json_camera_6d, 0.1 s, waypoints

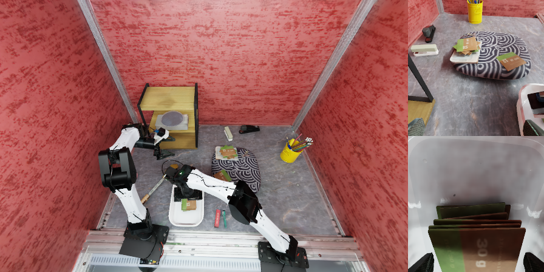R -75 317 831, 0 68 74, 100 -6 5, 79. L -162 56 847, 93 16 33, 9 76 -64, 87. Camera 883, -1 -65 -76
{"right": {"position": [-0.075, 0.317, 0.831], "rotation": [-0.074, -0.734, 0.675, 0.997, -0.056, 0.048], "gripper": 0.079}, "left": {"position": [-0.162, 0.056, 0.847], "rotation": [0.354, -0.627, -0.694, 0.092, 0.762, -0.641], "gripper": 0.087}}

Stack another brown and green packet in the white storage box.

{"right": {"position": [-0.075, 0.289, 0.799], "rotation": [-0.068, -0.737, 0.673, 0.998, -0.051, 0.046], "gripper": 0.080}, "left": {"position": [-0.162, 0.055, 0.846], "rotation": [0.350, -0.628, -0.696, 0.091, 0.762, -0.642], "gripper": 0.087}}
